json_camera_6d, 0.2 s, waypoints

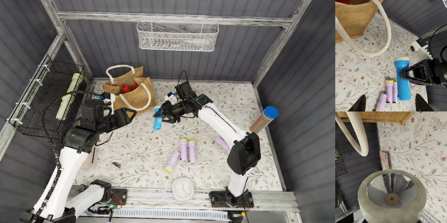R -41 28 843, -82 33 46, 57 50 66, 34. L -163 15 756, 54 -25 81, 74 -31 -59, 58. Camera 968, 0 -53 -85
{"right": {"position": [-0.041, 0.028, 0.843], "rotation": [0.010, -0.802, 0.598, 0.569, 0.496, 0.656], "gripper": 0.034}, "left": {"position": [-0.163, 0.015, 0.756], "rotation": [-0.399, -0.917, -0.018, 0.745, -0.313, -0.590], "gripper": 0.058}}

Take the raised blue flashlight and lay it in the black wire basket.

{"right": {"position": [-0.057, 0.005, 0.820], "rotation": [-0.019, -0.829, 0.558, 0.478, 0.483, 0.734], "gripper": 0.000}, "left": {"position": [-0.134, 0.031, 0.752], "rotation": [-0.438, -0.895, 0.088, 0.637, -0.377, -0.672], "gripper": 0.059}}
